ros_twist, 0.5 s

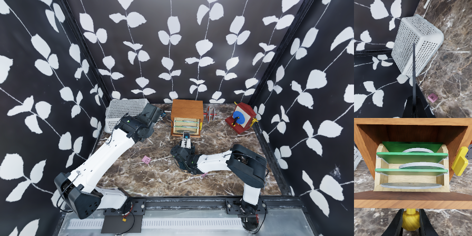R 325 -9 116, 95 -7 -30, -7 -100 0, 22. L 318 222 297, 71 29 -64, -48 -46 -75, 3. Camera -122 56 856, 64 -1 -77, -1 -100 1

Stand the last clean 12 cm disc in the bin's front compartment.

right_twist: {linear: {x: -0.038, y: -0.005, z: -0.091}, angular: {x: -0.12, y: -0.29, z: 0.01}}
right_gripper: {position: 0.011}
left_twist: {linear: {x: 0.000, y: 0.000, z: 0.000}, angular: {x: 0.00, y: 0.00, z: 0.00}}
left_gripper: {position: 0.000}
